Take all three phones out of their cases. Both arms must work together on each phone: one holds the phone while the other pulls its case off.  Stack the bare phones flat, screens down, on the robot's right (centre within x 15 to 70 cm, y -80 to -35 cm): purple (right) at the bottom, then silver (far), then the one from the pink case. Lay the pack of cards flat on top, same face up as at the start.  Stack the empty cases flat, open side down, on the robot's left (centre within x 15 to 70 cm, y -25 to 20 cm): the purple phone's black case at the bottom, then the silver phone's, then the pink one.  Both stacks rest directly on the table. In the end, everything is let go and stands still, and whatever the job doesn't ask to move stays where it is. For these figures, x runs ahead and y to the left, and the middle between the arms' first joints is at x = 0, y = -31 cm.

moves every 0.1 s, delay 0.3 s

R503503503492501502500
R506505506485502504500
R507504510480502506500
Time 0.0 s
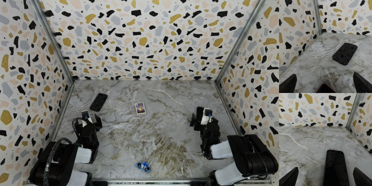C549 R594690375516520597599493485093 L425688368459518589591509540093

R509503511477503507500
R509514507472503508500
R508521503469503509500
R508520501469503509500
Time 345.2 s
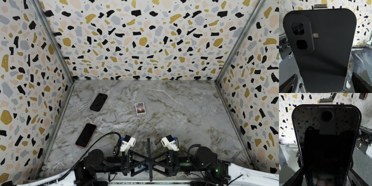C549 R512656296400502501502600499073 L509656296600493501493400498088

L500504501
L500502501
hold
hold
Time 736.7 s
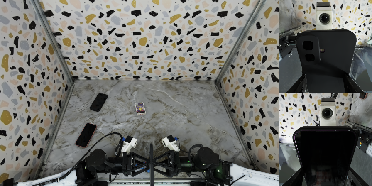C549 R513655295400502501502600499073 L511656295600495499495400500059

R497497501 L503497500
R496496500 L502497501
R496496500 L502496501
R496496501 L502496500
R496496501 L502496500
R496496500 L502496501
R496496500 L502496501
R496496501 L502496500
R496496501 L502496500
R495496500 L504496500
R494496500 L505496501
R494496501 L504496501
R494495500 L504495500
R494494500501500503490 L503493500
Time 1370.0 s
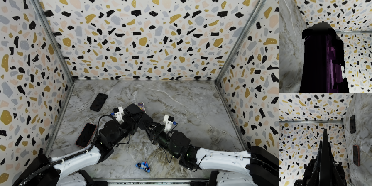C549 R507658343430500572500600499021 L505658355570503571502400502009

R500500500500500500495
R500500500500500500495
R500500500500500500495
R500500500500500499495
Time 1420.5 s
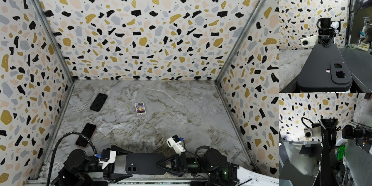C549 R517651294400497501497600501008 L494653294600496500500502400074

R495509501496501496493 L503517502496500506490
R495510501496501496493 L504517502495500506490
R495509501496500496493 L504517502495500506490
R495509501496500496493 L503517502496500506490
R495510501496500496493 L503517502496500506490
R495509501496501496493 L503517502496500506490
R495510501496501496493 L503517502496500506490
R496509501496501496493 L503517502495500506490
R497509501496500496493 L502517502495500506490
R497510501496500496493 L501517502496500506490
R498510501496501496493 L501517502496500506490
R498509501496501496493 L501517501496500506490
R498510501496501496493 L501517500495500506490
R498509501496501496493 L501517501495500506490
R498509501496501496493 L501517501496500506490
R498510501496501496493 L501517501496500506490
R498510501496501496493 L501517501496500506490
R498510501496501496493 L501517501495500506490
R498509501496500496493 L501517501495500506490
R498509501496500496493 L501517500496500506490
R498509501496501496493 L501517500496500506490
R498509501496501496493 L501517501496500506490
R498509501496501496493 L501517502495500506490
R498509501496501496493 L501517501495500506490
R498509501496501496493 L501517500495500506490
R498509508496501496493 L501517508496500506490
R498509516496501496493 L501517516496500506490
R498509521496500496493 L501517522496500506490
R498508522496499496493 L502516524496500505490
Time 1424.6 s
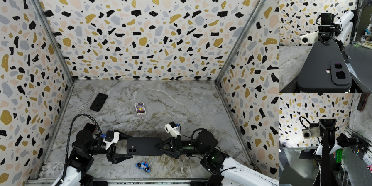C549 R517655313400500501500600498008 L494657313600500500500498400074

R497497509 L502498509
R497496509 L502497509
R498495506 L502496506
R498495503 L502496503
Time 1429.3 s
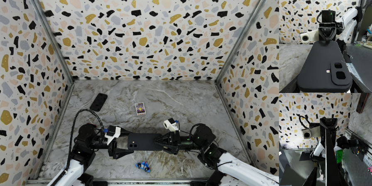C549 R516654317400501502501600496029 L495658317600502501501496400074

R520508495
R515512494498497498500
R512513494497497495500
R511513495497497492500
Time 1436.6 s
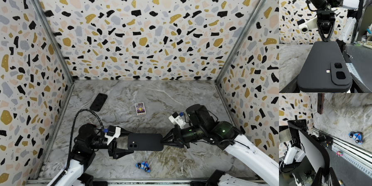C549 R525655318419558500558581497012 L495658317600502501501496400074

hold
hold
hold
hold
L500500500500500500506
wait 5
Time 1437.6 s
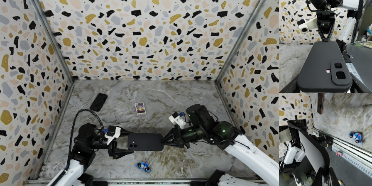C549 R525655318419558500558581497012 L495657317600502501501497400074

hold
hold
hold
L500500500500500500508
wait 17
R500500500500500498490
R500500500500500495490
R500500500500500495490
R500500501500500495490
R500501501500501496490
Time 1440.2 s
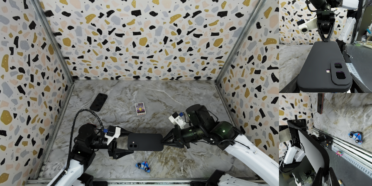C549 R525655318419558500558581497011 L495657317600501500500497400075

R500501502500501497490
R500501502500501497490
R500501502500501497490
R500501502
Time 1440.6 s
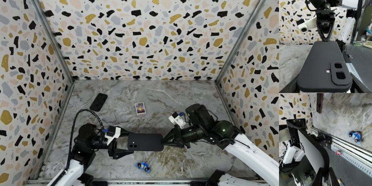C549 R525655317420560500560580498011 L495657317600501500500497400075

R500502502
R500502502
R500502502
R500502502
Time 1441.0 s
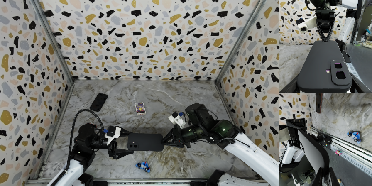C549 R525655317421561499561579498011 L495657317600501500500497400075

R500502502
R500502502
R500502502
R500501502
R500501501500501497490
R500501501500500495490
R500501501500500496490
hold
R500502500
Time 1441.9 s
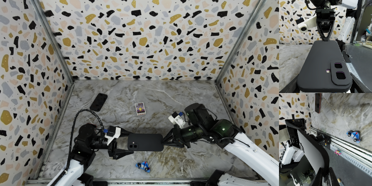C549 R525655317422562499562578497011 L495658317600502500500496400075

R500502500
R500502500
R500502500
R500502500
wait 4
R500502500500500497491
R500501500500500494491
R500501500500500495491
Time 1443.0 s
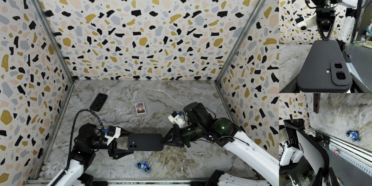C549 R525655318423564499564577498011 L495658317600502500500496400075

hold
hold
hold
hold
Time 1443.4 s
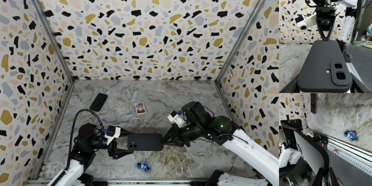C549 R524655318426568500568574498010 L495658317600502500500496400075

R500501499500500497491
R500500499500500495491
R501500499500500495491
R500500500
hold
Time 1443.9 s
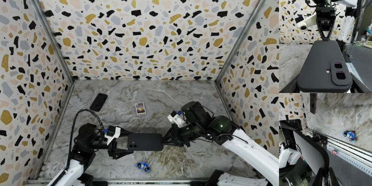C549 R524655318427569500569573498010 L495658317600502500500496400075

R497496499
R497489501501500506500
R497488501501500506500
R497488500501500506500
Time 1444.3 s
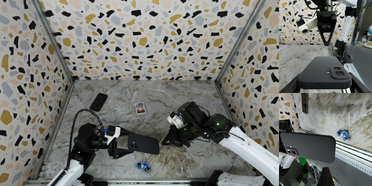C549 R525658318434575499575566497000 L495657318600501501501497400075

R497489499501499506500
R497491500501500505500
R498495501
R499498502
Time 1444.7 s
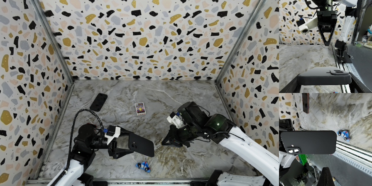C549 R525657317433574499574567498000 L495657318600501501501497400075

hold
hold
hold
hold
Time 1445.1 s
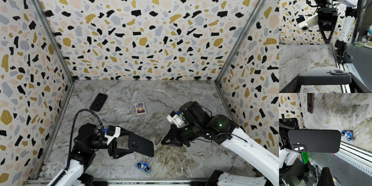C549 R524655317430571500571570499000 L495657318600501501501497400075

hold
hold
hold
L500500500500500500490
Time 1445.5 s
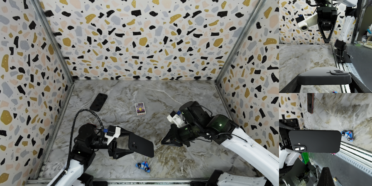C549 R524655317430571500571570498000 L495658317600502501501496400075

hold
hold
hold
hold
hold
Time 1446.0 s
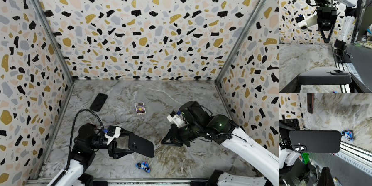C549 R524655317430571500571570498000 L495658317600502501501496400074

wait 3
R507494500500500499540
R514487500500500499540
R511487499505493500540
R504490497511486500540
R497496494515480500540
R495499494518478500528
R493498495519477500512
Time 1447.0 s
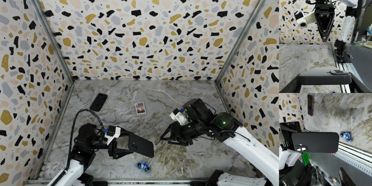C549 R527653319430571502571570500055 L495658317600502501501496400074

R492497496521476501500
R491497498521476501500
R490496499522477501500
R489495500523477502500
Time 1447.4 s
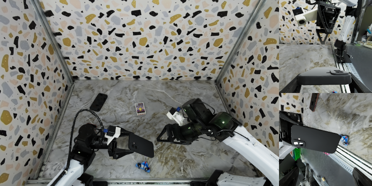C549 R526654318431572500570568523092 L495658317600502501501496400074

R489495501524476502500
R490495503524477502500
R490496503524477501500
R490495502525477501500
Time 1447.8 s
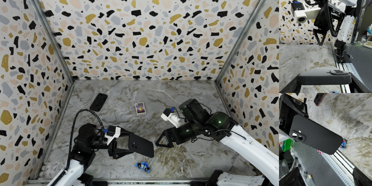C549 R524654317431572497562561549092 L495658317600502501501496400074

R490495502525477502500
R490495503525477502500
R490496503524478502500
R489496503524478501500
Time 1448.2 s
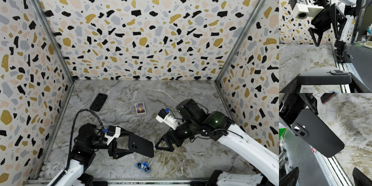C549 R522655317431572496549550572092 L495658317600502501501496400074

R489496502524478501500
R489496503524478501500
R490495503524478502500
R490495503524478502500
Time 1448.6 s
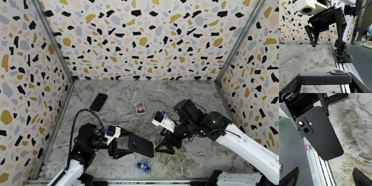C549 R520655317431573496531534589092 L495658317600502501501496400074

R490495502524477502500
R486501502518483501500
R484505502512489501500
R483508501507495501500
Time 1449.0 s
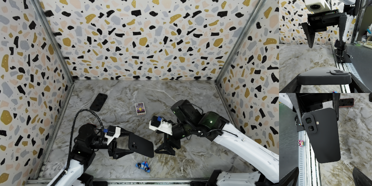C549 R518656317431573496512516598092 L495658317600502501501496400074

R488507501505498501500
R490509501503499500500
R492510501
R491511500
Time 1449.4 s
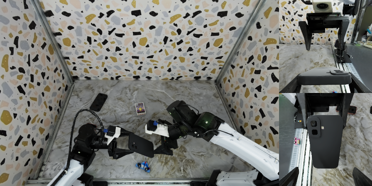C549 R514657317431572497500505600092 L495658317600502501501496400074

R492513499
R492513499
R492513499
R493510499
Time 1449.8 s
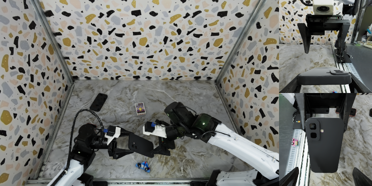C549 R512658317430571497499503600092 L495658317600502501501496400074

R495508499
R497506500
R498506499
R499507499
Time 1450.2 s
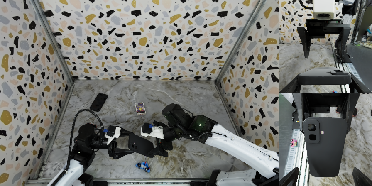C549 R510660317430572497499502600092 L495658317600502501501496400074

R499506499
R500504499
R500501500
hold
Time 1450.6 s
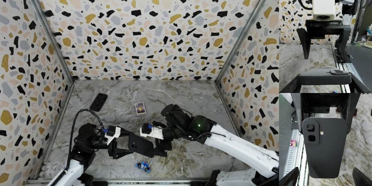C549 R509661317430572498499502600092 L495658317600502501501496400074

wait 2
R496502499
R492504499499500499500
R489506498
R489506499
R491501501
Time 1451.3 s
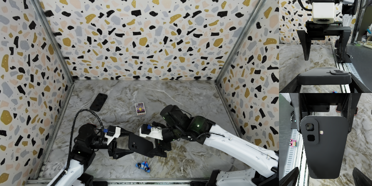C549 R509662317431572498499503600092 L495658317600502501501496400074

R493500502
R493502502
R494502501
R494504500
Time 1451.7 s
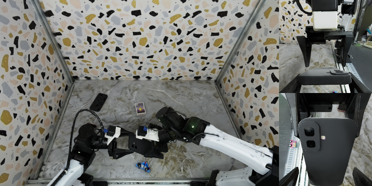C549 R506664316432573496499504600092 L495658317600502501501496400074

R494505500
R495505501
R497503501
R498501501
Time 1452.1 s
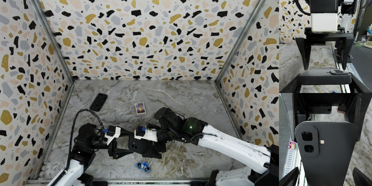C549 R504665316432573497499504600092 L495658317600502501501496400074

hold
hold
R499500500500501500495
R500500500500501500495
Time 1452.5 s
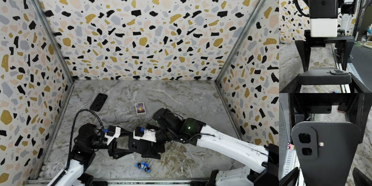C549 R503666317432573497500504600092 L495658317600502501501496400074

R500500500500501500495
R500500500500500500495
R500500500500500500495
R500500500500500500495
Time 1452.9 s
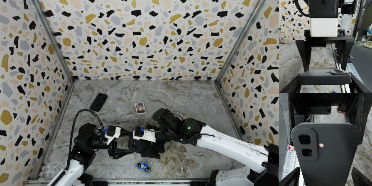C549 R503666317432573498500504600088 L495658317600502501501496400074

R500499500500500500495
R500500500500500500495
R500500500500500500495
R500500500500500500495
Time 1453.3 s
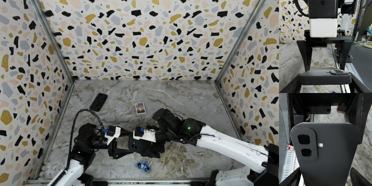C549 R503666317432573498500504600082 L495658317600502501501496400074

R500500500500500500495
R500500500500500500495
R500500500500500500495
R500500500500500500495
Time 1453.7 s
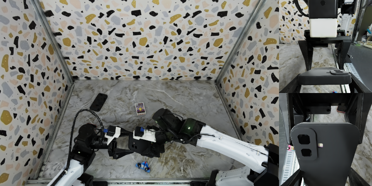C549 R503666317432573498500504600075 L495658317600502501501496400074

R500500500500500500495
R500500500500500500508
R500500500
hold
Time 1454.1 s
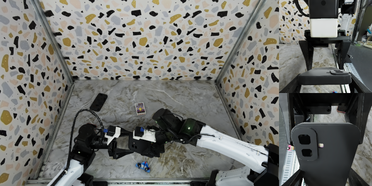C549 R503666317432573498500504600074 L495658317600502501501496400074

hold
R500500500500500500490
hold
hold
hold
